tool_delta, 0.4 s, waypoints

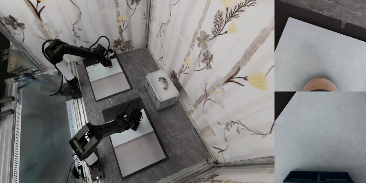R -24 988 315, 20 92 34, 85 1 -52, 56. L -251 963 855, 42 83 37, 67 -1 -74, 43. Camera 1012, 0 86 50, 100 0 0

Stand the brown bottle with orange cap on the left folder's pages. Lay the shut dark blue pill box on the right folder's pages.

R498502501499500501491 L500500500500499500491
